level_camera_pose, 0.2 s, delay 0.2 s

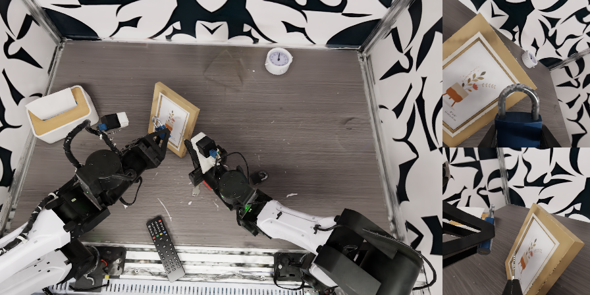R -73 598 221, -65 9 75, 76 11 64, 1. L -140 581 239, 47 32 82, 67 -73 -10, 37. Camera 777, 1 94 34, 100 -1 0
R482650305435509575576511564001 L465645310547532582567427490037

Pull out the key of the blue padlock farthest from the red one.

R482651304435510575576510564000 L457653306530567568585448514000
